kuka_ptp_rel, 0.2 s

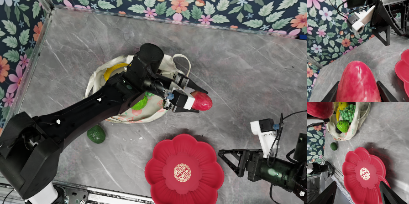R joints -3 62 47 -56 -47 1, 216 -198 173, 26 70 -66, 17 -71 -69, 72. L joints -32 116 80 12 65 50, 345 -93 206, -16 -97 -19, -85 23 -47, 54. Camera 166 1 732, 28 6 -96, 16 -99 -1

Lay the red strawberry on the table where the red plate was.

R: PTP_REL {A1 7.34, A2 1.93, A3 3.95, A4 10.39, A5 5.58, A6 10.99}
R: GRIP(87.2)
L: PTP_REL {A1 0.05, A2 0.18, A3 0.13, A4 0.03, A5 0.19, A6 0.17}
L: GRIP(12.5)
